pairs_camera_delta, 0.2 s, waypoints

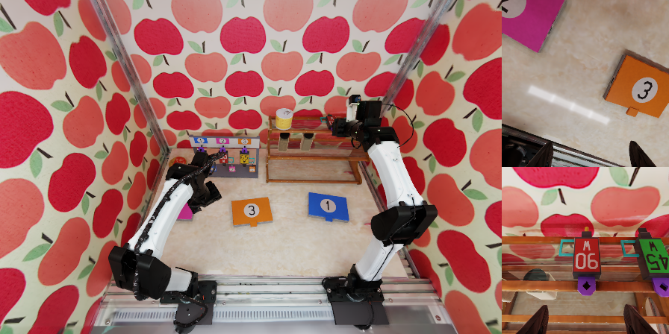R 366 -167 822, 2 -33 95, 100 1 -2, 67. L -161 137 767, 6 48 88, 85 -48 21, 65. Camera 889, 0 -64 -77

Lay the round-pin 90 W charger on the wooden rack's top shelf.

R: position x=+0 y=-4 z=+4 rotation rx=+0.5 ry=-0.1 rz=-0.1 grip=+1 | L: position x=+0 y=+0 z=+0 rotation rx=+0.0 ry=+0.0 rz=+0.1 grip=+1
